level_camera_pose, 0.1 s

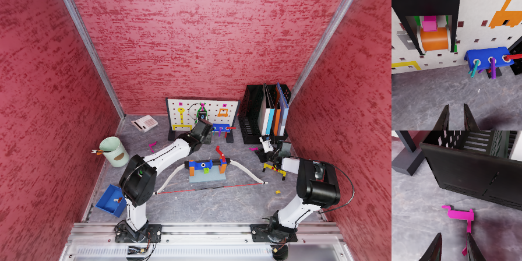R 395 835 527, -26 66 71, 95 2 32, 30. L 55 696 550, 23 62 75, 97 -11 -21, 20. Camera 879, 1 77 63, 100 -2 0
R599709382474566571595502532030 L514674388523562575597489479020

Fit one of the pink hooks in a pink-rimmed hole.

R603710380485570569598500521030 L504672388517559579599488488019
